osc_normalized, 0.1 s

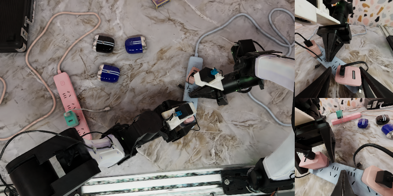R 263 -151 40, -12 87 -47, 98 4 -17, 0. L 203 -122 52, 32 -87 -37, -94 -34 -1, 64. Camera 73 13 813, 24 -3 -97, -9 -100 1

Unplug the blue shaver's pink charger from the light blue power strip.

[0.000, 0.000, 0.000, 0.011, -0.002, 0.000, 1.00, -0.004, -0.002, 0.000, 0.000, 0.000, 0.000, -0.35]
